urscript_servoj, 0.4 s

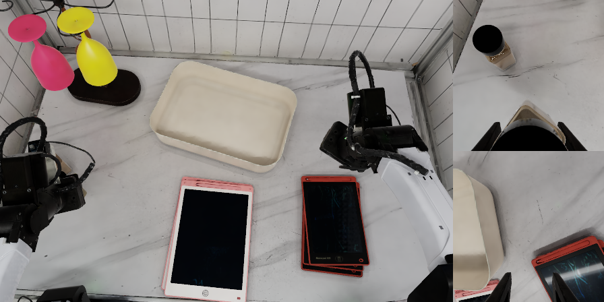R joints 9 92 75 -48 0 38, 377 -243 154, 40 7 -91, -43 -87 -26, 40. L joints 9 56 42 -44 -5 -8, 250 356 144, 52 16 -84, 29 -96 0, 54. Camera 14 -3 877, 43 1 -90, 5 -100 1
servoj([0.1576, 1.6109, 1.3115, -0.8451, -0.0002, 0.6638]) # right
rq_move(145) # right
servoj([0.1620, 0.9731, 0.7405, -0.7713, -0.0949, -0.1476]) # left
rq_move(105) # left

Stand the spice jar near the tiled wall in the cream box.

rq_move(144) # right
servoj([-0.0534, 1.0495, 0.8886, -0.8388, -0.1863, -0.2730]) # left
rq_move(217) # left
